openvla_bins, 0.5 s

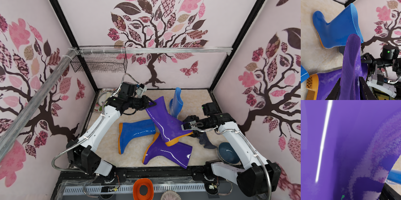R 220 174 754, -65 34 68, -16 -93 32, 81. L 13 26 715, 84 10 54, 54 -28 -79, 29. Camera 882, 0 -64 -77

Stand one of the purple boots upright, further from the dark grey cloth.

128 128 128 129 128 127 253 128 128 128 128 128 128 0
